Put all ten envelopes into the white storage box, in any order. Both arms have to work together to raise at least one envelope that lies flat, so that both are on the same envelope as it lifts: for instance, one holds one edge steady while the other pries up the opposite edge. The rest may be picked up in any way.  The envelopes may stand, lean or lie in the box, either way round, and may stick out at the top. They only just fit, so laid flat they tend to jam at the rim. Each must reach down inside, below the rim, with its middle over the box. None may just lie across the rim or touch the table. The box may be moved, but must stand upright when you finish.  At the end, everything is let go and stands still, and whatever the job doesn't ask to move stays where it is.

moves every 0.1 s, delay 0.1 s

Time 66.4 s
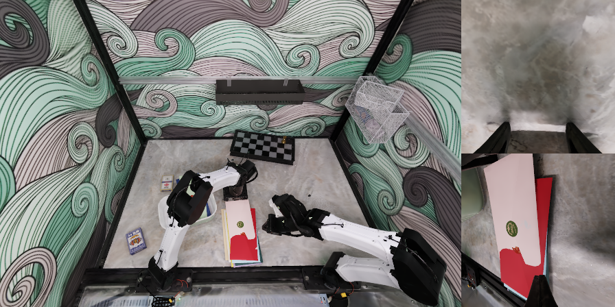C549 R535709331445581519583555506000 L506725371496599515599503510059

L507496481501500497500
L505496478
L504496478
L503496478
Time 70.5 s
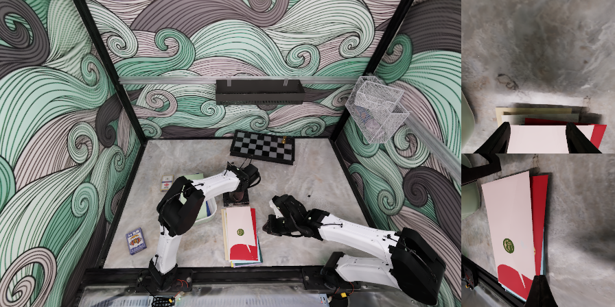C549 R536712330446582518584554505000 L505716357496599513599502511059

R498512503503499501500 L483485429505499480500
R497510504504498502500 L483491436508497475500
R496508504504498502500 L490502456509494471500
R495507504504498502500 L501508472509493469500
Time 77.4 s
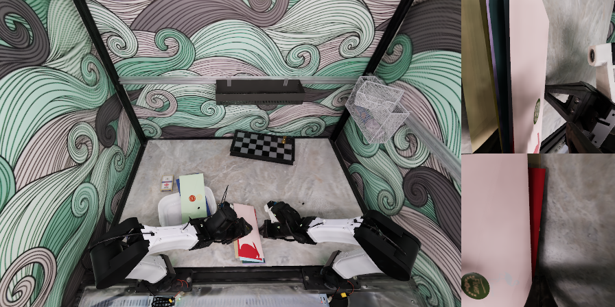C549 R532724333441578521580558511000 L518711327568568528568428512060

R509510495497501495500 L506490507505500483500
R509510495497501495500 L507493507506500484500
R509510495497501495500 L511487509506500486500
R509510495497501495500 L513481510506500488500
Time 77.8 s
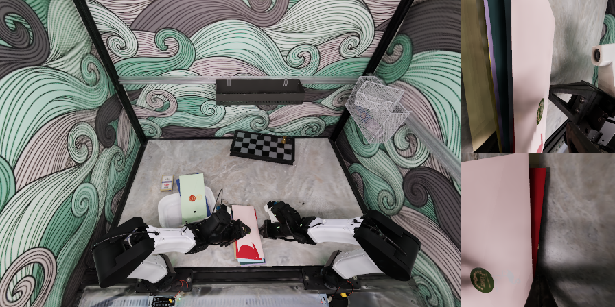C549 R532724333441578521580558511000 L516715327572563528563423512060

R509510495497501495500 L514475511506500489500
R509510495497501495500 L512476510506500490500
R509510495497501495500 L510479509505500491500
R509510495497501495500 L510481508505500492500
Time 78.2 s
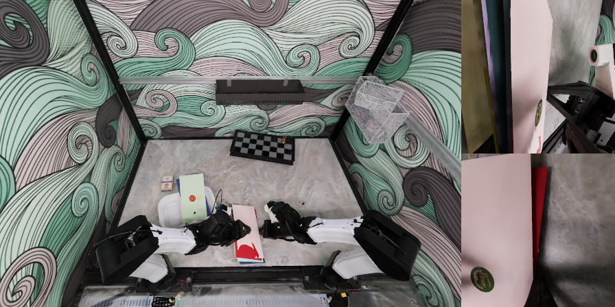C549 R532724333441578521580558511000 L517714328575560530559420510060

R509510495497501495500 L508483507504500493500
R509510495497501495500 L506487505503500495500
R509510495497501495500 L504491503502500497500
R509510495497501495500 L503494502
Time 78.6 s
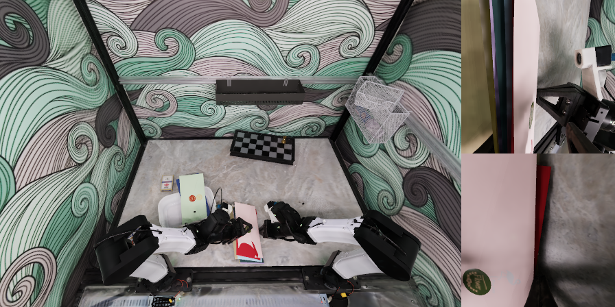C549 R532724333441578521580558511000 L519711329577555531556417508060

R509510495497501495500 L502495501
R509510495497501495500 L502496501
R509510495497501495500 L501496501
R509510495497501495500 L501498501
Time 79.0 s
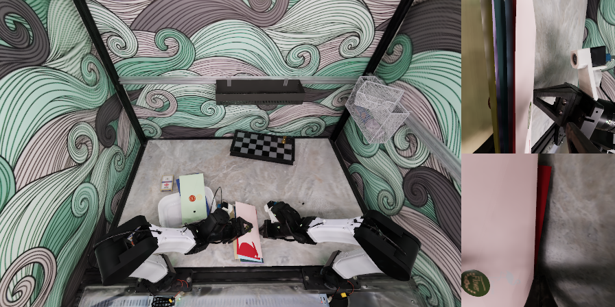C549 R532724333441578521580558511000 L519710329578554532555417507060

R509510495497501495500
R509510495497501495500
R509510495497501495500
R509510495497501495500 L499502500
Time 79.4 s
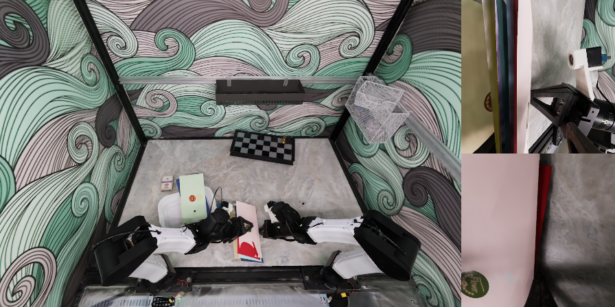C549 R532724333441578521580558511000 L519709329578553532554416507060

R509510495497501495500
R509510495497501495500 L499502500
R509510495497501495500 L499502499
R509510495497501495500 L499502499
R509510495497501495500 L499502500
R509510495497501495500
R509506495497501495500 L500501500500500501460
R509503495497501495500 L500501500500500501460
R509503495497501495500 L500500500500500500460
R509503495497501495500 L501498500500501499478
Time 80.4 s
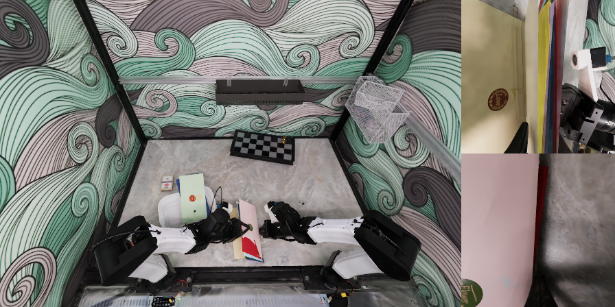C549 R532724332441578521581558511000 L518711329576556532557418509016

R507503496497501496500 L504495500501501498485
R507503496497501496500 L503495500501501498485
R509495496497501496500 L502492501501501498485
R512487497497501496500 L502488501
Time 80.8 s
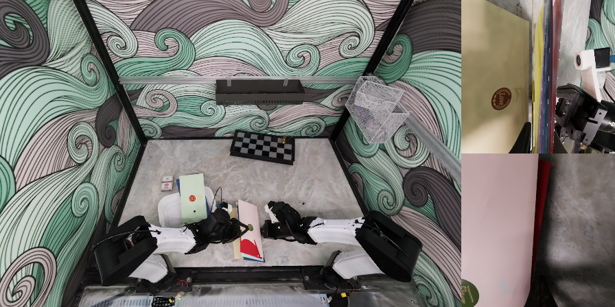C549 R533724332442579520581557511000 L519711329577556531556418509016

R516478498498501497500 L500480501
R514469503 L496476500
R505469508502501503500 L480477509499498495490
R497473510503500505500 L465482518497497491490
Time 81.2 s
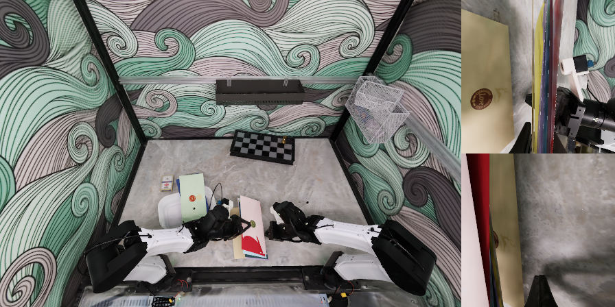C549 R540720330448584518585551507000 L520700331581548533550413505016

R493481508502499505500 L448491531498496489490
R490482510502499507500 L442498532499499488490
R487479513504499509500 L442498532504502488490
R485478514505499510500 L445492530510505488490
